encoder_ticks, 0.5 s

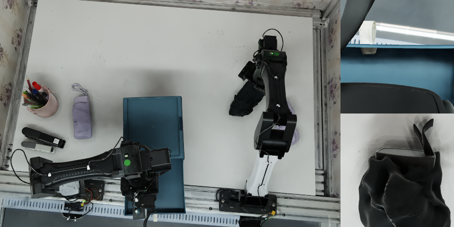R joints -1 123 104 -72 0 33, 410 -306 75, 0 0 -100, -55 -83 1, 87. L joints -76 85 89 -91 24 96, -7 47 226, -37 -14 -92, -16 98 -9, 55. Camera -83 -37 1455, 26 2 -97, 8 -100 0
2039,3452,3230,1233,2052,2422,87,1183,3013,3057,1010,2319,3136,55

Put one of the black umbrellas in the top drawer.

2039,3452,3230,1233,2052,2422,87,1144,3016,3026,1025,2183,3113,14
